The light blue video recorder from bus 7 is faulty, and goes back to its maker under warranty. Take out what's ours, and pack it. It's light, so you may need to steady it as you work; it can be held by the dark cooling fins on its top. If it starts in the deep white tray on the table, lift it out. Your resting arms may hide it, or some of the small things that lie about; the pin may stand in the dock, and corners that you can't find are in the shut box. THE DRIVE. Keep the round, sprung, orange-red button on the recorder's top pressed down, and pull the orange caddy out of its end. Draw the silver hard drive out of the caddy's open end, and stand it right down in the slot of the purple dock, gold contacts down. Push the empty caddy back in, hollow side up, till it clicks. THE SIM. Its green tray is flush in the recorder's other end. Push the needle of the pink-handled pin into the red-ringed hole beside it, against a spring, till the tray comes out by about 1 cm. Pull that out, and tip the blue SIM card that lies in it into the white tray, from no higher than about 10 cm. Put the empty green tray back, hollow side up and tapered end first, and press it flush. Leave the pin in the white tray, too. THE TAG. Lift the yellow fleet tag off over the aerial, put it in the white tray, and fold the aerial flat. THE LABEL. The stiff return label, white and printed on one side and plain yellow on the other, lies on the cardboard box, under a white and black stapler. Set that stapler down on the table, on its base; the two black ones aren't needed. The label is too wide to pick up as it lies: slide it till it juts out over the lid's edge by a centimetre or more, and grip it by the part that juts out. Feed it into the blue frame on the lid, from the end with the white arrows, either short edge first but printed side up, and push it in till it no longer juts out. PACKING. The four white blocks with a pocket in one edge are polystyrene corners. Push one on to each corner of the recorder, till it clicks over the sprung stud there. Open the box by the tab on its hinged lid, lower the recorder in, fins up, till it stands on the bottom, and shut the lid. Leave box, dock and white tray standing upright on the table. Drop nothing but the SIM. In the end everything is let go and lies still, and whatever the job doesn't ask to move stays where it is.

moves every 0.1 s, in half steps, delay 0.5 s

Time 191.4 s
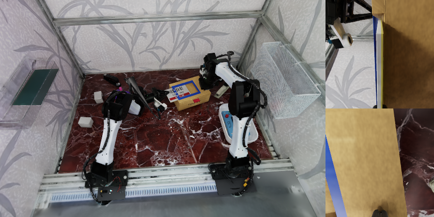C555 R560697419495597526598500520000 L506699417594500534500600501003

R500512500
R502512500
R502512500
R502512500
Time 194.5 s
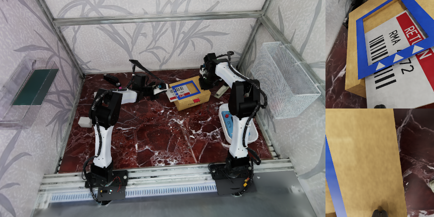C555 R560697419495597526598500520000 L500697415582545535518537409000

R502512500 L505478488482490501500
R502512500 L512468499494494500500
R502512500 L516466505
R502512500 L516474505
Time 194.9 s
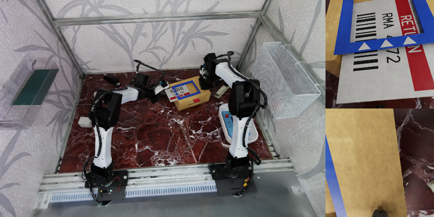C555 R560697419495597526598500520000 L499702410575559529531507405000

R500512500 L518478505
R500512500 L522480509
R502512500 L524484509
R502512500 L527490511
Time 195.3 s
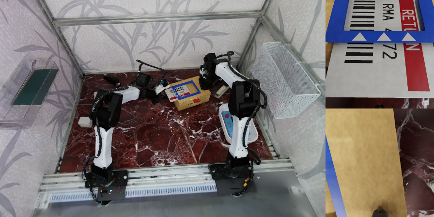C555 R560697419495597526598500520000 L500702409573563528536499407000

R502512500 L528502509
R502512500 L528508509
R502512500 L528508507
R502512500 L528508507
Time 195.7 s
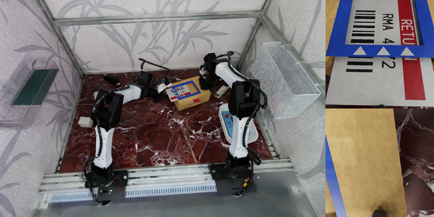C555 R560697419495597526598500520000 L503699411573562529537500407000

R502512500 L528508507
R502512500 L528506507
R502512500 L530506507498504500500
R500512500 L520506505
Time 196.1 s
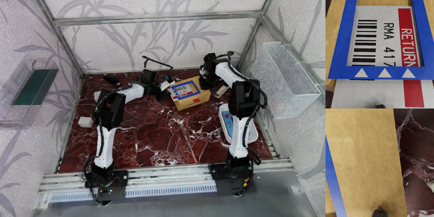C555 R560697419495597526598500520000 L508698413573562529537501407000

R500512500 L510508500
R500512500 L504510498
R502512498 L504510498
R502512500 L504510498
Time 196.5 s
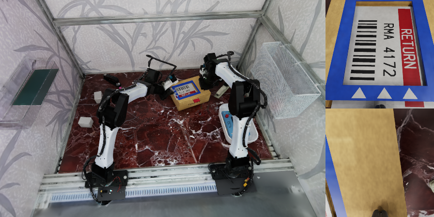C555 R560697419495596526598500520000 L512698414573561529536501407000

R502512500 L504510498
R500512498 L504510498
R500512498 L504508498
R489474512506510510514 L477500481500502502500
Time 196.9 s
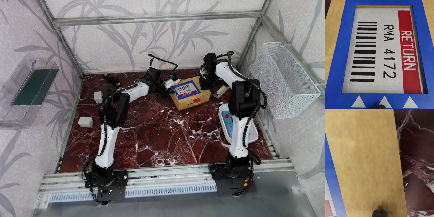C555 R560697419495596526598500520000 L513697415573562529536500407000

R481438523511520523506 L448490463500504504500
R475414513522538541513 L432480413496504510500
R472396501533554558507 L430458371495506514500
R475396483539564570521 L433426353501506512500
R477384485546570576515 L437416353505506512500
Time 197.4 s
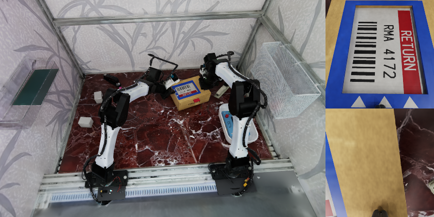C555 R560697419495596526598500520003 L513697415573562529536500407000

R474390497552570581523 L437436349503506514500
R470404501554570583515 L433464343497504518500
R470422497554568587523 L426484338493504520500
R470428497556566589515 L422492336491502522500
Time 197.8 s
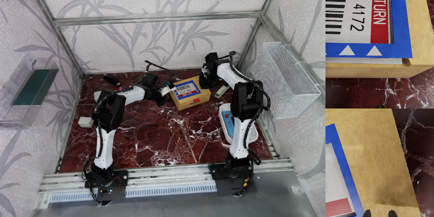C555 R557692415484593534598517500022 L503699398569569522534496406000

R471436487556562589518 L420494338493502522500
R467440480556556589510 L420498340493502520500
R475444475554552583506 L419506352493502520500
R485444473550548578500 L420514362493500520500
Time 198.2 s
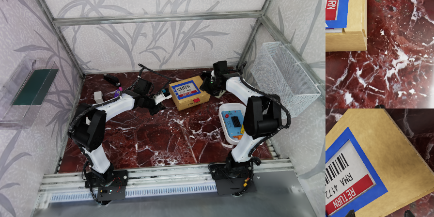C555 R555688408472578556582550471052 L496689374566573520531498405000

R491442476547540566500 L428520382493500518500
R493440478543532558500 L433524395493500516500
R490444506536522542500 L444522419493498512500
R489452529529516529500 L455522436496498510500
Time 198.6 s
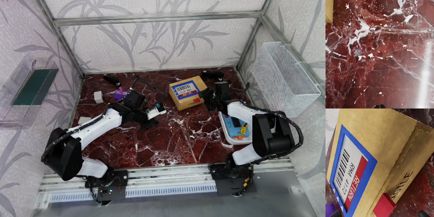C555 R551695396467559573548578459069 L486686350561577517527500404000

R490448542525512519500 L466522458496498508500
R494450534523508511500 L475522475496496508500
R495440528524506509500 L481522485496496508500
R495442524522504507500 L482520489496496506500
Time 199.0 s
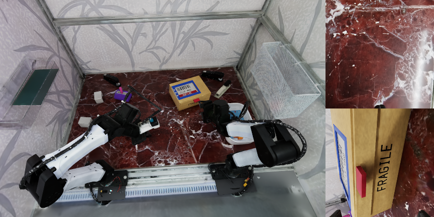C555 R549700387467546582521589459070 L479685334558580516525501403000

R495448522520504507500 L484518491496496506500
R495450522520504505500 L484518491496496504500
R495452520518502505500 L486514491
R497462516514502503500 L490508496
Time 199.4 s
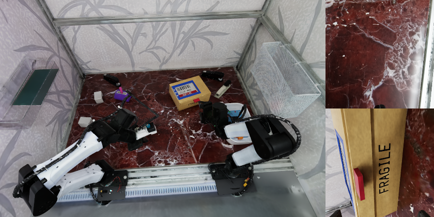C555 R549700389468542585515591461070 L477685330557581515524501403000

R499472512510500502500 L496502500
R500482506
R500494502
hold
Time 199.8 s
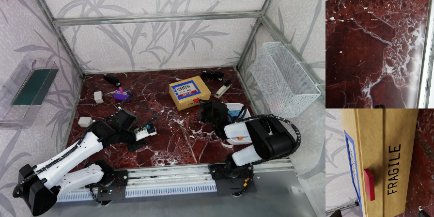C555 R548697390468538587514593465070 L475687329556582514525500403000

hold
hold
R493508518
R488514533500496500500
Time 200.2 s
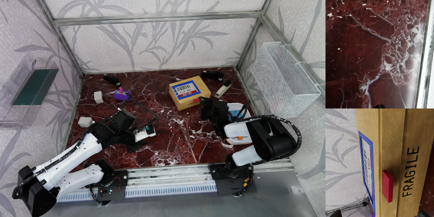C555 R548693392468533589512594469070 L475687329555582514525500403000

R484520545
R484526543
R486514537
R488506535
R491512526496498498500
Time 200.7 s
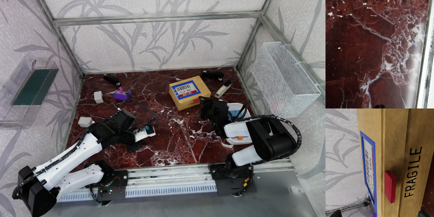C555 R547693394468533589512594469070 L475688329555582514525500403000

R493526516490498496500
R498520504486498495500
R500510496484498495500
R502498490484498495500
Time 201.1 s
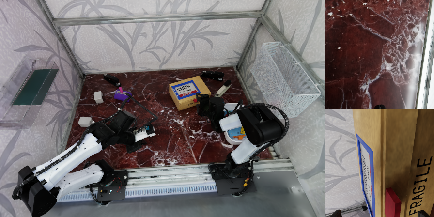C555 R545695401468533589512594469070 L475688329555582514525500403000

R503486488486498495500
R500476492486498495500
R500472496486498495500
R498464500486498495500
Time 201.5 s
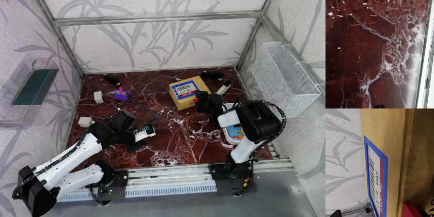C555 R544694404468534588512594469070 L475688329555582514525500403000

R496458504488498495500
R494450510488498495500
R491446516488500495500
R489444523488500495500
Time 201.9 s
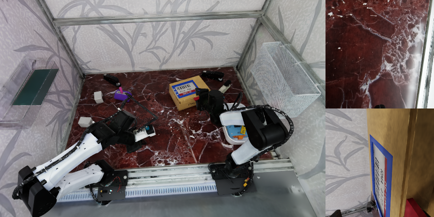C555 R544687405468536588513593467070 L475687329555582514525500403000

R489442529490500496500
R484448535490498496500
R482456543488498495500
R478474551484498493500
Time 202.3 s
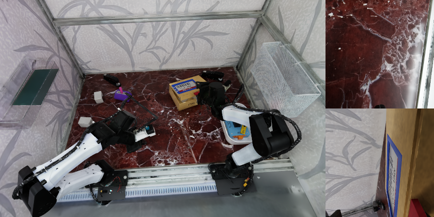C555 R543676408468536587513593466070 L475687329556582514525500403000

R475482555484498493500
R473488557484500493500
R471492559484500493500
R469498565484500493500
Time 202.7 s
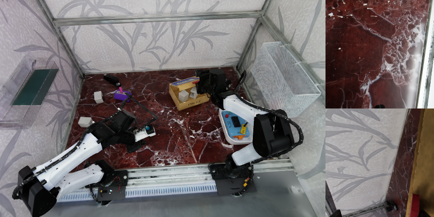C555 R541660415467534588512594468070 L475687329556582514525500403000

R469504567484500493500
R469512571484500493500
R469518571486500495500
R469526567486500495500
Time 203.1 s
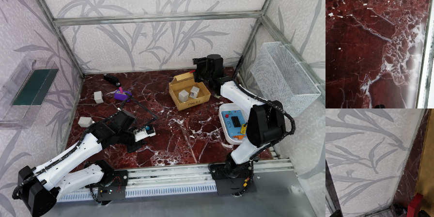C555 R537652426468536587513593466070 L475687329556582514525500403000

R471532563486500495500
R473534557488500495500
R476534551488500495500
R483540529488500495500
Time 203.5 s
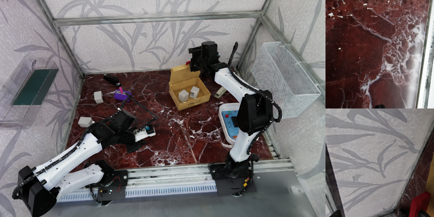C555 R532646440467537587514593466070 L475687329556582514525500403000

R487542511486500495500
R492544498486500495500
R494538498488500495500
R494538500490500496500
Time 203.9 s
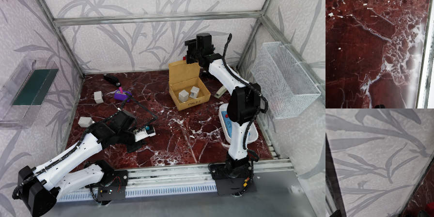C555 R528645451467536587513593466070 L475687329556582514525500403000

R494536500490500496500
R494534500490500496500
R496528500492500498500
R496528498492500498500
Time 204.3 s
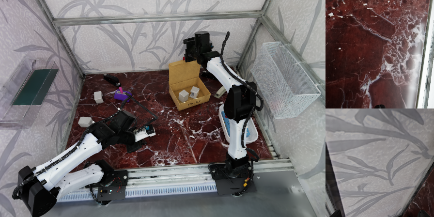C555 R527645452467537587514593465070 L475687329556582514525500403000

R498528498492500498500
R498528498492500498500
R498526498492498498500
R498526498492498498500
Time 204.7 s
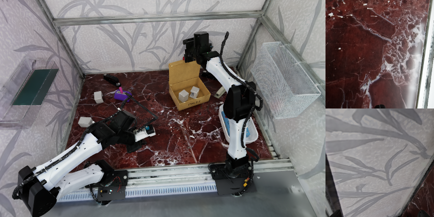C555 R527646452468538587514592465070 L475687329556582514525500403000

R498526496492498498500
R498526496492498498500
R498526496492498498500
R498524496492500498500
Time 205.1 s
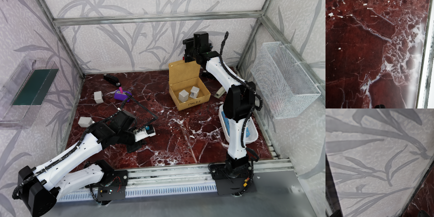C555 R527646453468538587514592465070 L475687329556582514525500403000

R500510494490500498500
R500498490486500495500
R500478492490500498500
R500460494496500500500
R500458494
R498458496506498502500
R498454498512498505500
R498448502516500507500
R507440474516500507500
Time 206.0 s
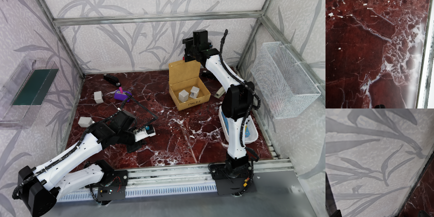C555 R527646452469544584516590459070 L475687329556582514525500403000

R519430447518500507500
R533448393512492495500
R543464354505484484500
R551478348504470464500
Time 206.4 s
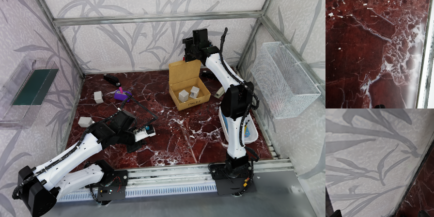C555 R527647452470547583517589457070 L475687329556582514525500403000

R557482361506458450500
R564476377513446441500
R574472383517440435500
R578470386519436433500
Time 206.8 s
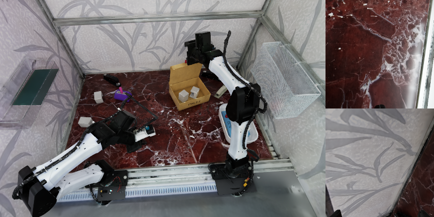C555 R531648439470550581521587455070 L475687329556582514525500403000

R574474381517430431500
R568482377515428433500
R566490375513426433500
R566494375511426434500
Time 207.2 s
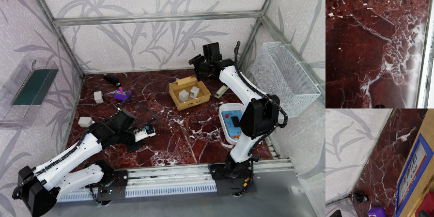C555 R539657416468567567554571455070 L475687329556582514525500403000

R566496379511428436500
R561494391511434442500
R561496401511440446500
R554492420512448455500
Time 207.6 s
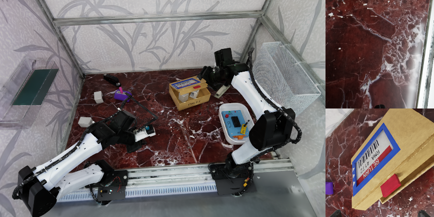C555 R551662396471580553586546477070 L475687329556582514525500403000

R549492434512456461500
R538488454515466471500
R531484469517476479500
R523478489519486487500
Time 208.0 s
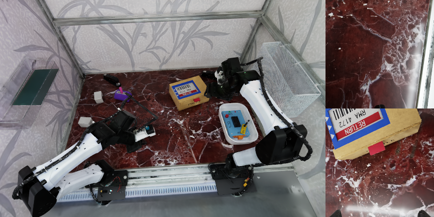C555 R559666376478589539598520509070 L475687329556582514525500403000

R518474503520494493500
R513472513520498497500
R511472515520502499500
R509470516520504501500
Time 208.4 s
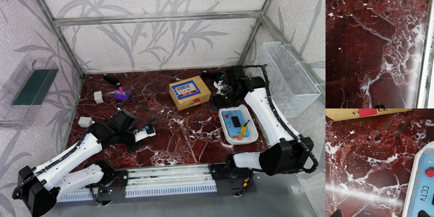C555 R564669365485594532596505529070 L475687329556582514525500403000

R509470516520504501500
R507472516520504503500
R503478516516502503500
R499488514510500502500
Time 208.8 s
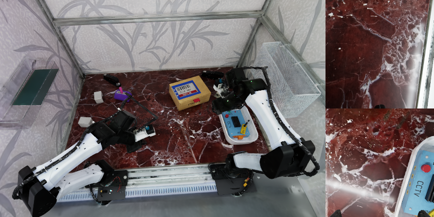C555 R565669363487594531594502534070 L475687329556582514525500403000

R498496510
R498498506
hold
hold
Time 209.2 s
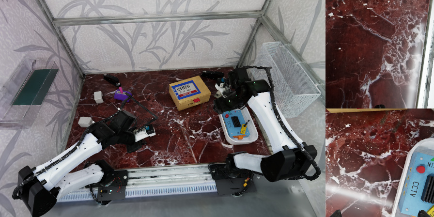C555 R566666364487592538595500532070 L475687329556582514525500403000

hold
hold
R494500532521482487500
R489496564543466472500
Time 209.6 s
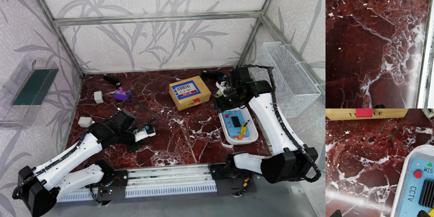C555 R566665365487591540595499532070 L475687329556582514525500403000

R480508579558450461500
R470512581564440455500
R464512582568438451500
R460506584572438449500
R454502584576438450500
R454494584580438450500
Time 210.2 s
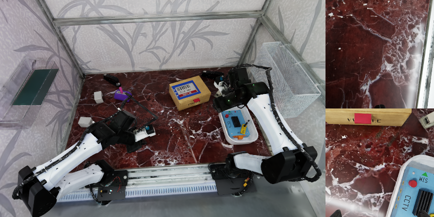C555 R565669371489587548589487543070 L475687329556582514525500403000

R454488578582438450500
R453482572584440450500
R455484560580442450500
R460490550576446450500
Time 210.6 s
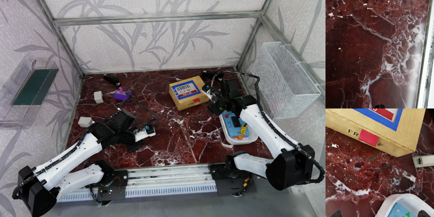C555 R560678379488575565564456563070 L475687329556582514525500403000

R464488536570450455500
R471484529568454459500
R477480521558464469500
R485482517549472474500
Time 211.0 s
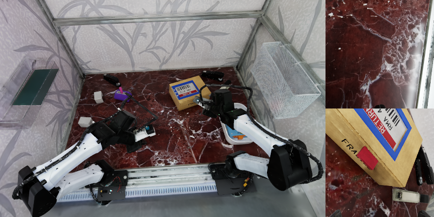C555 R555686387482557580529426560070 L475687329556582514525500403000

R483484525537480484500
R482490533524486491500
R485482527518492497500
R489470521516496501500
